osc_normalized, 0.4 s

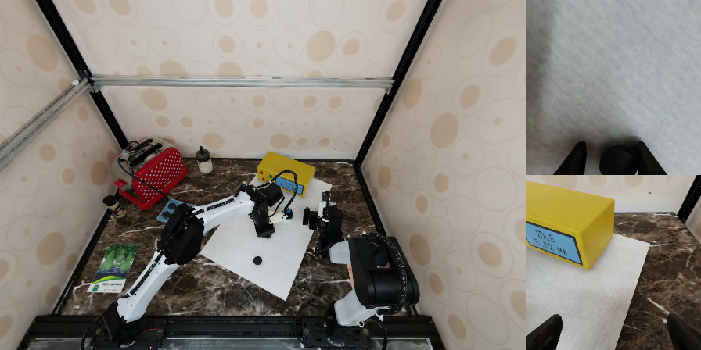R 389 -310 88, 90 -8 -42, -7 -100 4, 94. L 335 -103 17, 3 -22 -98, -98 -22 2, 43. Camera -115 -70 845, 67 -2 -74, -1 -100 2

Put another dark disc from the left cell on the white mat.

[0.000, 0.000, 0.000, 0.000, 0.000, 0.000, -1.00, 0.023, 0.053, 0.304, 0.007, -0.002, -0.012, 0.22]
